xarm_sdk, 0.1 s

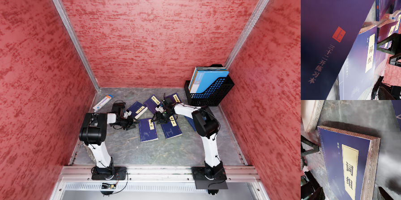R 343 19 44, -14 70 -70, 10 -69 -71, 60. L 320 159 44, 13 -82 -56, 12 -55 83, 60. Camera -119 62 883, 63 -1 -78, 0 -100 1
right.set_servo_cartesian([343.1, 18.5, 43.7, -134.4, 1.6, 9.9])
right.set_gripper_position(569)
left.set_servo_cartesian([320.0, 159.2, 43.8, 124.3, 1.6, 10.0])
left.set_gripper_position(565)

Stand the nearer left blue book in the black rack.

right.set_servo_cartesian([342.1, 17.7, 22.6, -134.4, 1.0, 10.2])
right.set_gripper_position(563)
left.set_servo_cartesian([320.1, 154.8, 28.4, 124.4, 1.3, 9.8])
left.set_gripper_position(560)
